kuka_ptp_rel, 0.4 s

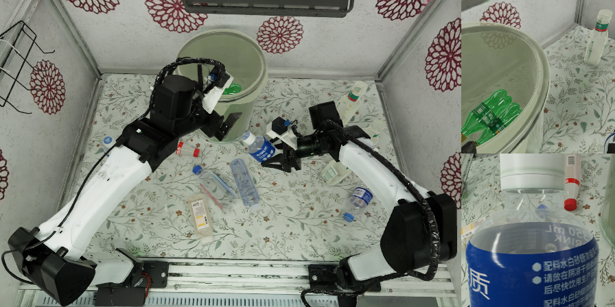R joints 15 96 69 -39 -57 -46, 311 -72 175, 1 86 -51, 97 -13 -20, 59. L joints -30 85 81 -23 10 11, 378 52 319, 68 -59 -44, -69 -72 -10, 93. Camera -25 38 860, 44 -1 -90, 1 -100 2

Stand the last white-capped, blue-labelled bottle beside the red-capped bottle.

R: GRIP(43.0)
L: PTP_REL {A1 -3.32, A2 -6.05, A3 -12.82, A4 9.12, A5 1.17, A6 -17.11}
